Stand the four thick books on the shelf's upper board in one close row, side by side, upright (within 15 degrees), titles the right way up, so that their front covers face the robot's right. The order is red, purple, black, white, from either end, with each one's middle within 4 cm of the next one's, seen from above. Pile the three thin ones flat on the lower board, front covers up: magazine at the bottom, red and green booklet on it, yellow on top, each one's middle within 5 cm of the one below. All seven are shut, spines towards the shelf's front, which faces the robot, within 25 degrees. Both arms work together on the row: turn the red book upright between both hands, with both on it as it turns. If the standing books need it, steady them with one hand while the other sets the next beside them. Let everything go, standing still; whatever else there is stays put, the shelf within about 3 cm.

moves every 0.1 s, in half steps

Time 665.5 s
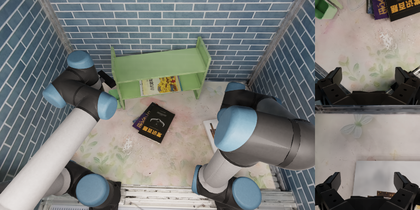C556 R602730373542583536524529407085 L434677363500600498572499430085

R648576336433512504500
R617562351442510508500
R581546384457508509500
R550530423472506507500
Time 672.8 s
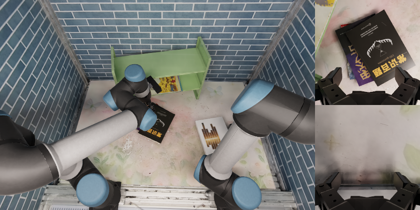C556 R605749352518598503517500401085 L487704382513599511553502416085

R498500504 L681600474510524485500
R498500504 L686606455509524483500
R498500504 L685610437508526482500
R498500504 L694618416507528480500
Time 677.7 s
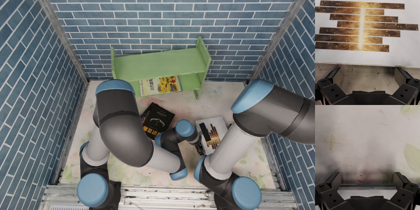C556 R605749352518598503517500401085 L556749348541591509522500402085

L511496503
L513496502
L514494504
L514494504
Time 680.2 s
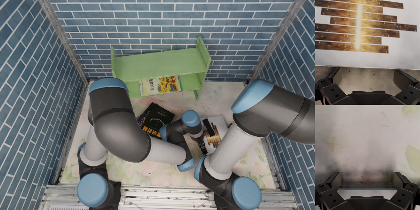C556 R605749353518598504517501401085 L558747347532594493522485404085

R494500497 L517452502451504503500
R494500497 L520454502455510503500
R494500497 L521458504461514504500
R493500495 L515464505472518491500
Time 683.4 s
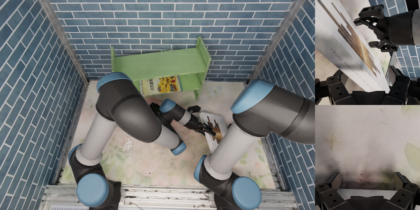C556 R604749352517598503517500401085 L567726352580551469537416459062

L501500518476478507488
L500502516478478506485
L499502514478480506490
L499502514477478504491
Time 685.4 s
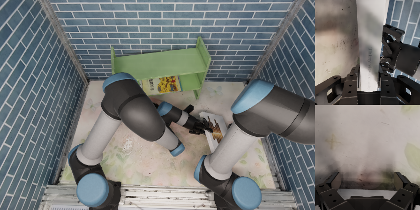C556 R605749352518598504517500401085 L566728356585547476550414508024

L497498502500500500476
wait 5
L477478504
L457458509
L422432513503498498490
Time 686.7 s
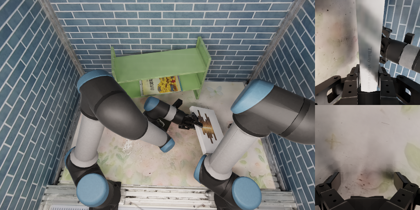C556 R605749352518598504517500401085 L549715359587546480548412506024

L412436507517492490490
L436454505516492491490
L449464504514494492490
L455468505514494492490
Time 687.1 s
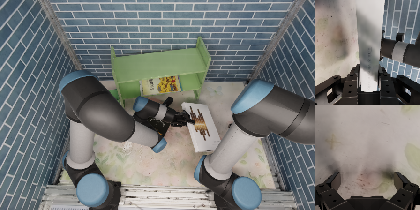C556 R605749352518598504517500401085 L540710360588544485545411503024

L457468506514494492490
L459468505514494492490
L459470505514494492490
L461472504511494491490
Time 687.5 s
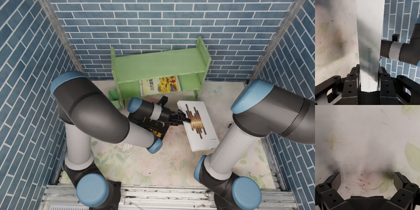C556 R605749352518598504517500401085 L534706361590542490542409499024

L461472504511494491490
L461470504511494491490
L461470504514494492490
L459470505514494492490
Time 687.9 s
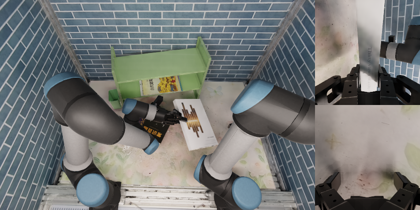C556 R605749352518598504517500401085 L529703361591540494540408497024

L459470505514494492490
L459470505514494492490
L459470505514492492490
L462472506514494492490
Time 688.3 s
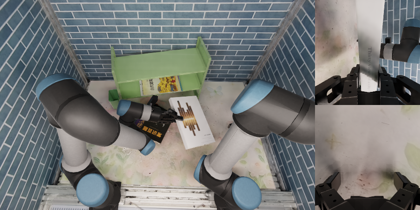C556 R605749352518598504517500401085 L524700361593538498537408493024

L462472506514494492490
L462470506512494493490
L459470505512494493490
L459470505512494493490
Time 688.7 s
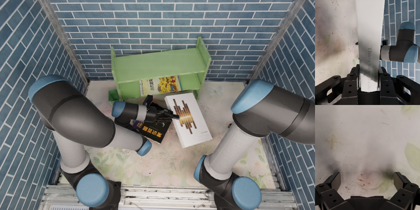C556 R605749352518598504517500401085 L519698362594535502535407490024

L459470505514494492490
L458470503514494492490
L458470503514494492490
L461470504514494492490
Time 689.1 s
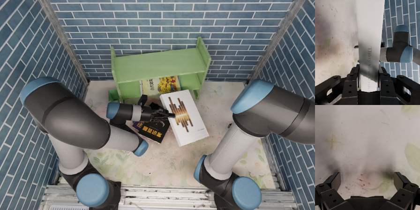C556 R605749352518598504517500401085 L514695363594533506533407486024

L461470504514494492490
L461470504514494492490
L460470502514494492490
L460470502512494493490
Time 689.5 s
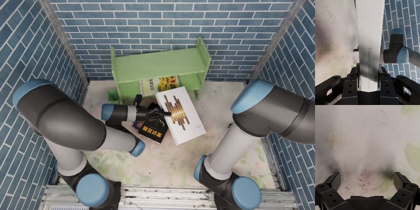C556 R605749352518598504517500401085 L509692363595530510531407483024

L460470502512494493490
L458470503512494493490
L458470503514494492490
L461472504514494492490
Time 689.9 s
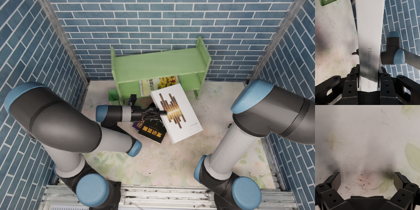C556 R605749352518598504517500401085 L505689364595527514530407480024

L432454510521488488490
L402434515528482484490
L377414527532474484490
L362402536536466486490
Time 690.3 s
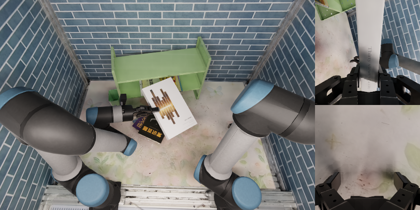C556 R605749352518598504517500401085 L494682366595520523526407473024

L363394554534458492490
L368390567532450495490
L386392582524444502490
L401396592519440505490
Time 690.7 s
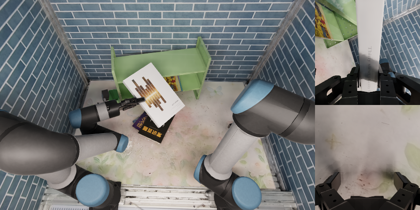C556 R605749352518598504517500401085 L480671372590514540529410467024

L415400600513438511490
L427402605510438513490
L432404606508436514490
L438406608506436515490
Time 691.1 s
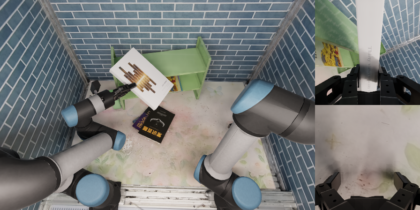C556 R605749352518598504517500401085 L469659386574516565543414473024

L439406607506436515490
L441404606504436514490
L443404605504436514490
L443404605504436514490
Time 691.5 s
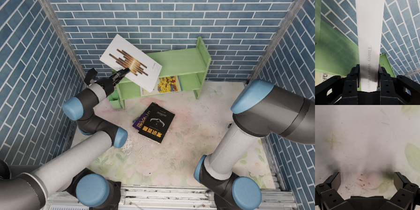C556 R605749352518598504517500401085 L461649399552520583554417486024

L443402605505436513490
L443402605505436513490
L443402605505436513490
L443402605505436513490
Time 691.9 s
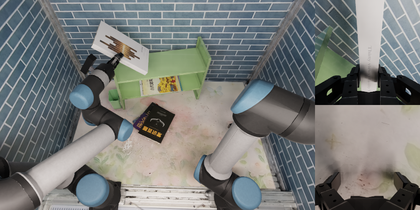C556 R605749352518598504517500401085 L454638412527521594561421500024

L458424580504452511490
L473446553502468508490
L488466530502482503490
L497480515501492502490
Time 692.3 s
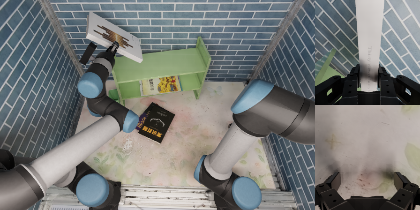C556 R605749352518598504517500401085 L449632419511521597564423510024

L501488509
L503492505
L504494502
L503496501
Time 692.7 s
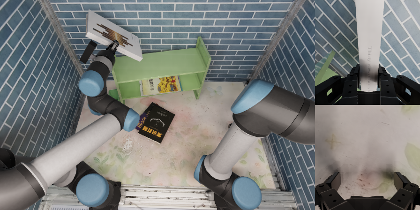C556 R605749352518598504517500401085 L449630420509521597564424510024

hold
hold
hold
hold
R497494502498484501460 L495506499499500510490
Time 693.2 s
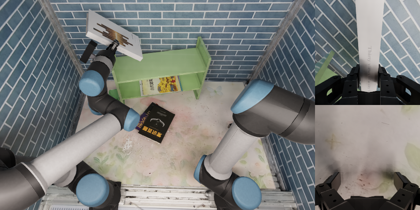C556 R605749352518598504517500401085 L449630420510521597564424510024

R491486505498470501460 L490514499498500520490
R488480507498456501460 L483522498493500536490
R486474508500448500490 L476530498491500549490
R484470509500442500469 L473534497489500557490
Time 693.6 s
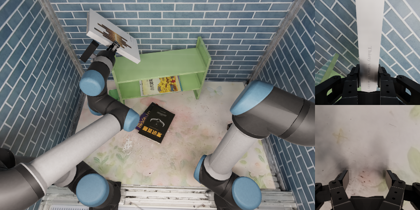C556 R603747353517598505532500405053 L448632420507524597573432511024

R482470508500440500483 L470536496489500562490
R481468507500440500500 L472536495489500564490
R481468507500440500500 L476534495490500566490
R481468507500440500500 L484532496488500567490
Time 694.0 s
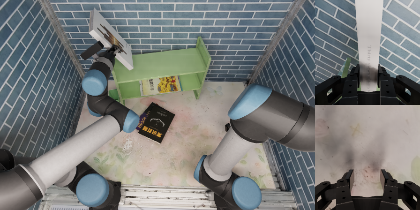C556 R601744354515598509555500416043 L445636420500529596588454514024

R481470507500440500500 L491532496488500567490
R481470507501440502500 L496530498488500567490
R481470507501438502500 L502530499490500566490
R481468507501438502500 L503532501489500557490
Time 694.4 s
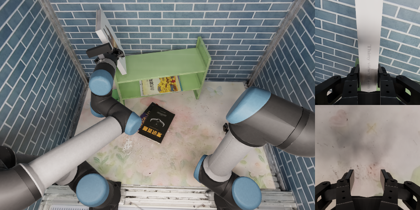C556 R599740355511599513574500433043 L445640420492532594597480515024

R482468506500438500500 L504534500491500549490
R482468506500440500500 L504528500494500534490
R483468507502440499500 L502520499497500523490
R483468507502440499500 L500514500496500514523
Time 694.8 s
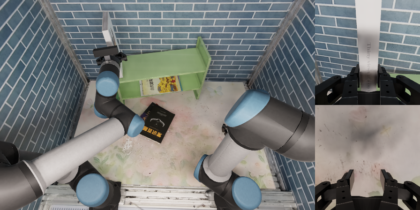C556 R597737355508599515589500454043 L445642420487532594599495515024

R483468510502440499500 L499510498498500508523
R483466510502438499500 L497510499499500505523
R483466510502438499500 L497510499498500504523
R484468509502444499500 L498504489505500504522
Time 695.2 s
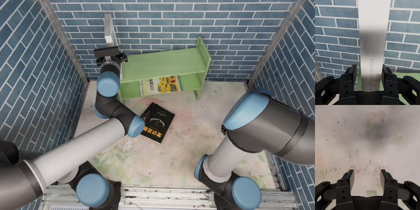C556 R595733356504599516598500478043 L445643420486532594599498515042

R486472508500450500500 L501498478511500503509
R488474507500454500500 L504490467516500504500
R492480507500466500500 L505488472515500503500
R494482506502472499500 L506484466517500502500
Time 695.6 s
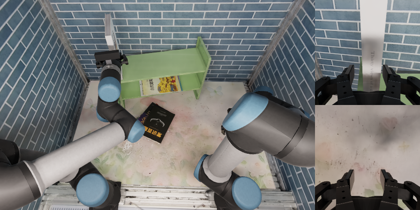C556 R593731357500599517600500497043 L446642417485527595599499515047

R494484506503474501500 L505482465519500501500
R494484506503476501500 L506480459522500501500
R494484506503476501500 L505480458524500502500
R496484505502476499500 L505480458524500502500
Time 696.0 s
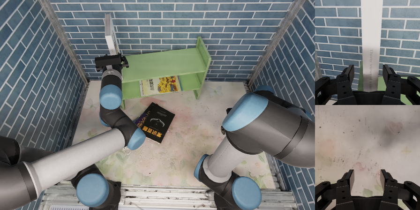C556 R592729357498599517600500507043 L446640413485520597599499515047

R491480505500468500500 L505478460523512500500
R490476506500458500500 L501476462523524500500
R486472508500450500500 L499476470518538499500
R484470509502444499500 L498476476515548498500
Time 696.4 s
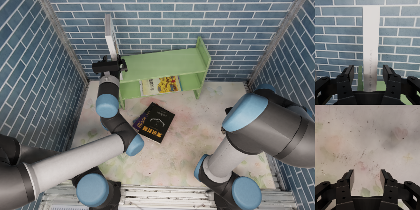C556 R591727358496599516597501523043 L447638408493510599600498507047

R484472509502448499500 L496478481512548497500
R485474506502452499500 L496480486511546498500
R487478505500458500500 L496482489508540498500
R489480504500466500500 L494486490506534499500
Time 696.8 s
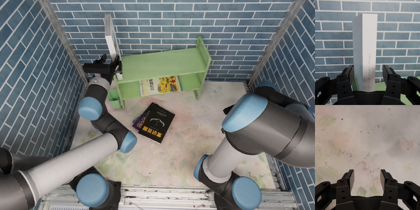C556 R590724358493599515591500541043 L447636407510506599599498490047

R488478507500460500500 L494484490506538499500
R486476508501456502500 L493484488508544498500
R488478507501460502500 L494486490506540499500
R490482506501466502500 L495486491506534499500
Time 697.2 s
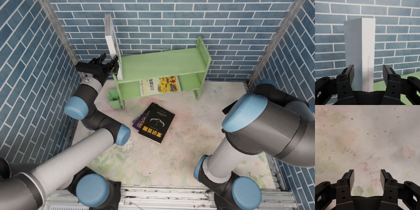C556 R588722359490599514583500555043 L446635406526504596597498474047

R490486503500474500500 L496488493503526498500
R492488502500478500500 L497490495503520498500
R493490504500482500500 L498490497503518498500
R495492503500484500500 L498492497503516498500
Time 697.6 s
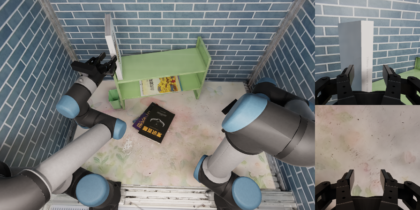C556 R587720359489599513576500565043 L445634405537502593593498463047

R495492503500484500500 L498492497503516498500
R495492503500484500500 L498492497503516498500
R495492503500486500500 L498492497502512499500
R497494502500490500500 L499492498502510499500
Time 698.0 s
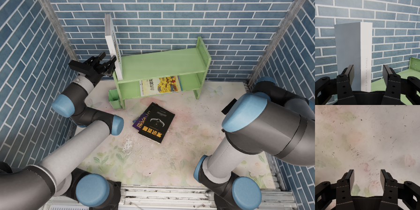C556 R587719360488599512572500569043 L445633405543501590590498457047

R497496502500494500500 L499494498
L500494500
L500496500
hold
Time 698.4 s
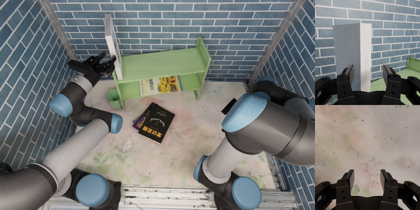C556 R587719360488599512571500570043 L445633405545501589589498455047

hold
L498500501498498501500
L495506503498498504500
L491514508493496508500
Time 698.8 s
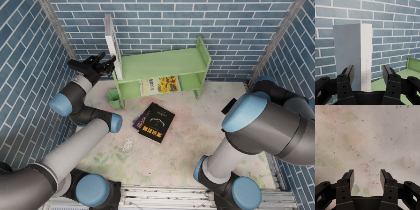C556 R587719360488599512571500571043 L445633405545501589589498455047

L485522511490496515500
L477530513484496521500
L470540513480496525500
L463550512474496531500
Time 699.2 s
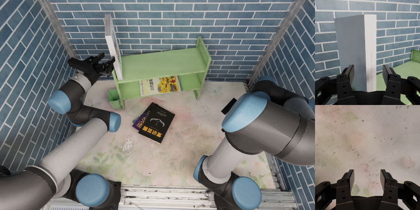C556 R587719360488599512571500571043 L443636407543510590590503457047

L455560510470496536500
L449568504467498540500
L441574495464498542500
L436580486460500542500
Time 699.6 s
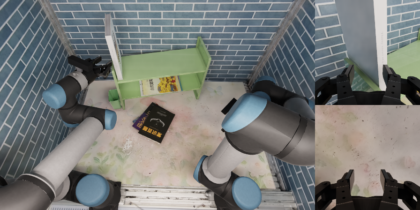C556 R587719360488599512571500571043 L437644408538528588590511457047

L430584476455502542500
L428588463452506541500
L424588449451508540500
L425588435450510538500
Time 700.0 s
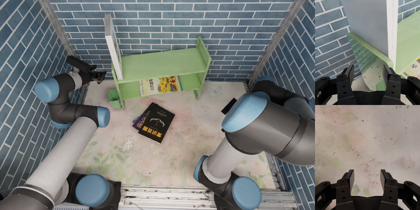C556 R587719360488599512571500571043 L428655404533551579586518453047

L427584422448512535500
L430580411449514532500
L433576400449514527500
L438568393451516524500
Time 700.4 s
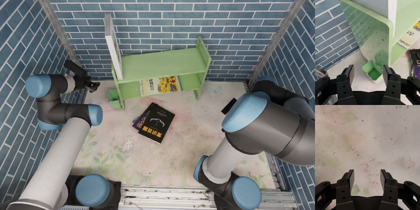C556 R587719360488599512571500571043 L420665395528571565581518445047

L445562389454516520500
L451554387456516516500
L458546391459514512500
L464540394461514509500
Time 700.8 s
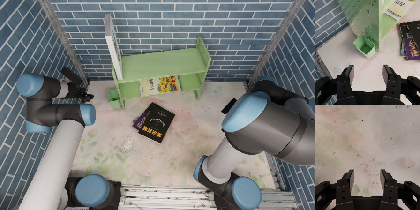C556 R587719360488599512571500571043 L414672383526583550577513437047

L472532403466512506500
L478526414472512504500
L483518431479510503500
L489512449485506502500
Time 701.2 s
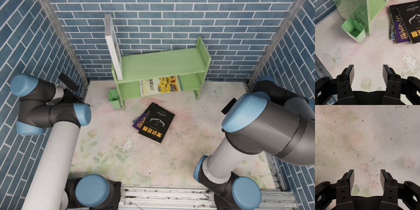C556 R587719360488599512571500571043 L411676372526589537573506432047

L494506466491504501500
L497504479494502501500
L498502489
L499500494
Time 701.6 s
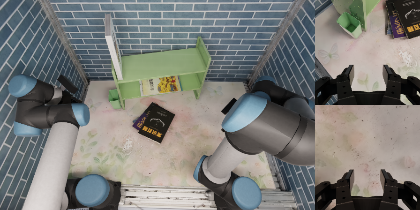C556 R587719360488599512571500571043 L410676368527591533572503431047

L500500496
hold
hold
hold
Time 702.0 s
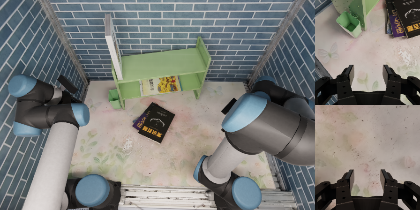C556 R587719360488599512571500571043 L410676368526591532572504431047

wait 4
R497502502503498501500
R487510510506490503500
R472520519514478504500
R452530532520464507500
R430542543530448508500
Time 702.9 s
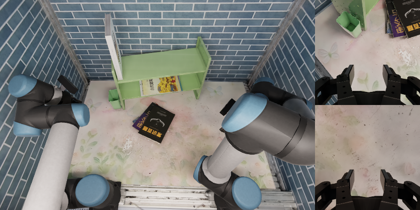C556 R584721362485598515565498576043 L410676368526591532572504431047

R407550551537434508500
R387556556545422511500
R366560557554412510500
R350560552562404511500
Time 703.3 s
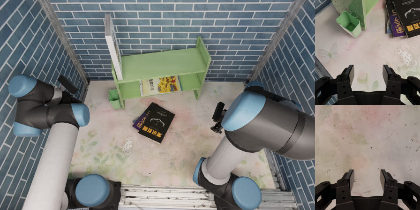C556 R574727368476594525544488589043 L410676368526591532572504431047

R336556544568398509500
R326550531574394508500
R321542518577392506500
R319532503582392506500
